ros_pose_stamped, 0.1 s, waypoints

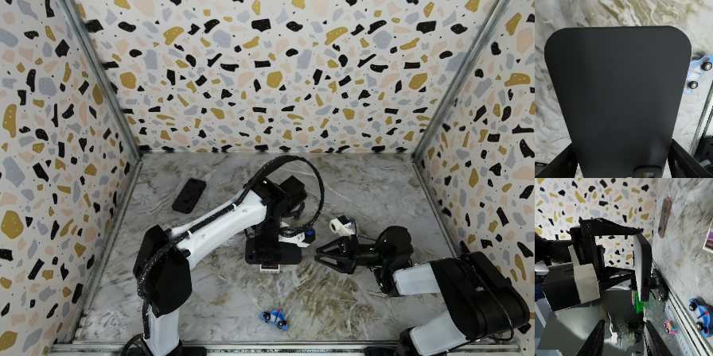R 215 -88 175, 0 100 0, -3 0 -100, 35. L 238 47 161, 1 -3 -100, -100 2 -1, 74. Camera -138 62 889, 65 -1 -76, 0 -100 1
right_pose: {position: {x: 0.2145, y: -0.0883, z: 0.1754}, orientation: {x: -0.707, y: 0.010, z: 0.010, w: 0.707}}
right_gripper: {position: 0.0347}
left_pose: {position: {x: 0.2383, y: 0.0469, z: 0.1615}, orientation: {x: 0.701, y: -0.713, z: 0.011, w: 0.007}}
left_gripper: {position: 0.0740}

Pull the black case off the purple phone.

right_pose: {position: {x: 0.2144, y: -0.0877, z: 0.1770}, orientation: {x: -0.708, y: 0.004, z: 0.007, w: 0.706}}
right_gripper: {position: 0.0354}
left_pose: {position: {x: 0.2263, y: 0.0517, z: 0.1753}, orientation: {x: 0.713, y: -0.701, z: -0.001, w: 0.009}}
left_gripper: {position: 0.0636}
